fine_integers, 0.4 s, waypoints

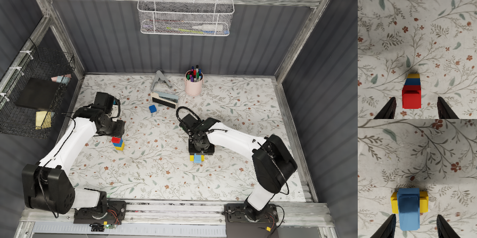R 240 -101 68, 15 -4 -99, 0 -100 4, 53. L 294 262 138, 33 -5 -94, -14 -99 0, 52. Camera -155 -9 940, 54 1 -84, 2 -100 1
23981,-10066,6774,30973,-35,2350,5299,29447,26168,13808,30621,-2220,5213,5168

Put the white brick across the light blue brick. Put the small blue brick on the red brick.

26942,-26793,7791,31164,3333,2445,5282,42612,18097,9820,31179,3954,4997,5298
